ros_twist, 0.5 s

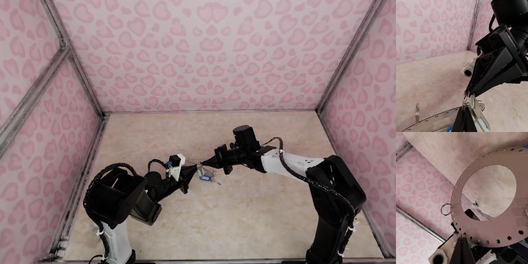R 343 35 142, 7 90 -44, -71 -26 -65, 1. L 330 75 129, 61 -79 -3, -77 -61 18, 2. Camera -123 56 879, 64 1 -77, -1 -100 -1

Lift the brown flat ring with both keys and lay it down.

right_twist: {linear: {x: 0.004, y: -0.001, z: 0.005}, angular: {x: -0.01, y: -0.40, z: -0.01}}
right_gripper: {position: 0.000}
left_twist: {linear: {x: -0.002, y: 0.002, z: -0.001}, angular: {x: 0.04, y: 0.06, z: -0.02}}
left_gripper: {position: 0.000}
